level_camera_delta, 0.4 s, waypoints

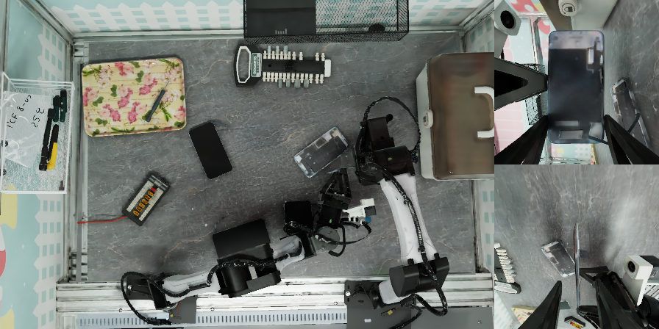R 302 1300 122, -1 100 6, 18 6 -98, 43. L 251 1346 99, 25 -3 97, 0 100 3, 76. Camera 1457, 0 100 9, 100 0 0

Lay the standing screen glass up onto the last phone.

R502509499499499497501 L499500500500500499459
